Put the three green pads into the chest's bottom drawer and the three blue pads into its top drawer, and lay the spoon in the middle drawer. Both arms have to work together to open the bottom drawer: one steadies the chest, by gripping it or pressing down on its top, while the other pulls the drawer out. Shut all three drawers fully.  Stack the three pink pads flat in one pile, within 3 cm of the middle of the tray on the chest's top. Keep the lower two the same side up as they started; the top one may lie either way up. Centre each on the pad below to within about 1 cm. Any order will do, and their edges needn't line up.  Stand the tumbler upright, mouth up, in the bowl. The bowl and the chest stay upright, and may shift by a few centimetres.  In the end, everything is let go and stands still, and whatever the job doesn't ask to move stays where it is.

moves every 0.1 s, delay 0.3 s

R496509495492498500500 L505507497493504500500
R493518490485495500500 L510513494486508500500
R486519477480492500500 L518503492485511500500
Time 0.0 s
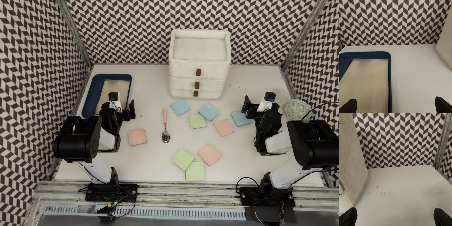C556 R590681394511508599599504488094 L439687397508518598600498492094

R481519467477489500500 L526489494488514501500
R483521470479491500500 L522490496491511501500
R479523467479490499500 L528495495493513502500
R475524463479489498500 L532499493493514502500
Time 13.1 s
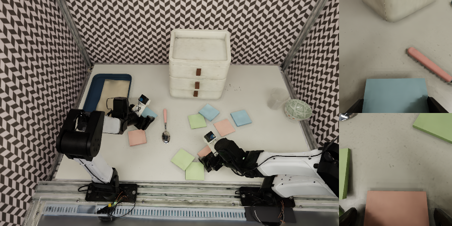C556 R534712342457573553578500563094 L467707391553560559574501433076

R501502499 L495522489494499502490
R501502499 L495522489494499502490
R501502499 L495519490494499502490
R501502499 L496510495497500502490
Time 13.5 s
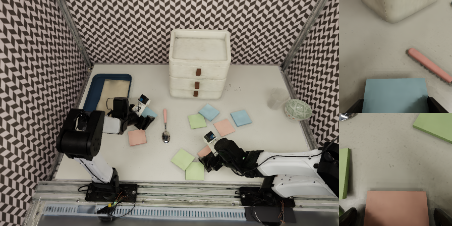C556 R534712342457573553578500563094 L467707391553560560574501433076

R502502499 L498504499
R502502500 L499502500
R502501500 L499502499
R501501499
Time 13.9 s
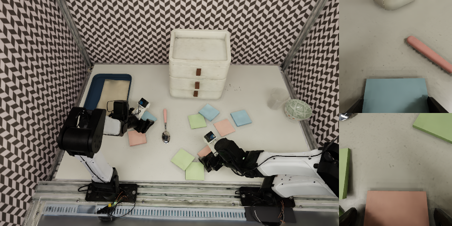C556 R534712342457573553578500563094 L466711388553563557574499433076

R501502499
R501501499
R502501500
hold
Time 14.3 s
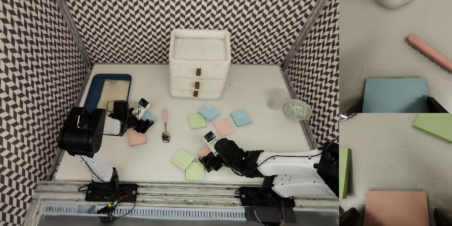C556 R534712342457573553578500563094 L465712388552563557574500433076

hold
hold
hold
R501502499
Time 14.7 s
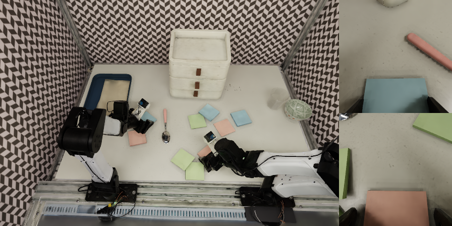C556 R534712342457573553578500563094 L465712388552564557574499433076

R500503499
R500503499
R501504500
R502504500
R501503499
R501503499
R501503499
R502503499
R501503499
R502503499
R502503499
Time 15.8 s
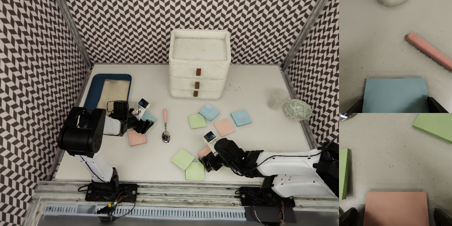C556 R534713342457573553578500563094 L465712388552564557574499433076

R502502499
R501502499
R501502499
R501502499
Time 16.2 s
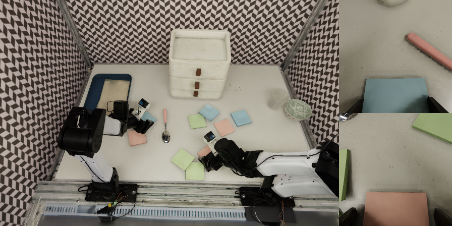C556 R533713343457573554578500562094 L465712388552564557574499433076

R501501499
R501501499
R501501499
R501501499
R501501499
R501501499
R501501499
R501501499499500499460 L500500501500500499519
R501501499499500499460 L500500500500500499520
R499499500500500500460 L501500500500500499518
R499499500500500500460
R499499500500500500460
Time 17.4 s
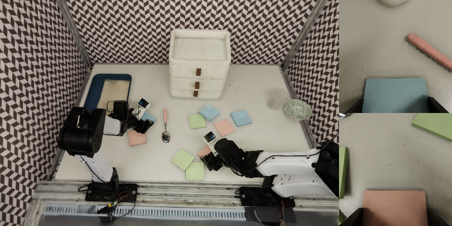C556 R534713342458573553578500562075 L465712388552564557574500433092

R500499500500500500460
R499499500 L502501499
R505494497498500497490 L501501499
R510488494496500494490 L502501498
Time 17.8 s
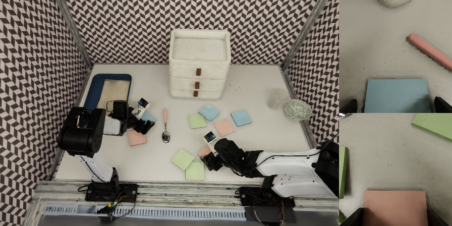C556 R534713342458573553578500562075 L465712388552564557574500433093

R506476503498500496490 L501502498
R498465514501500500490 L501502498
R489460522504500505490 L501502498
R481450531507500510490
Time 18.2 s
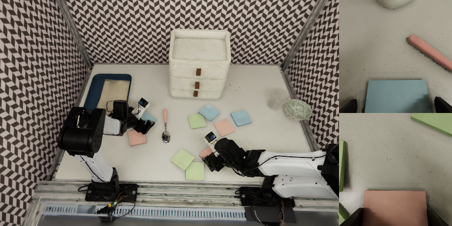C556 R537713340461577550578498562075 L465712389552563557574500433093

R475442539510501513490
R472435545512501515490
R472444538513500515490
R476457528512499513490
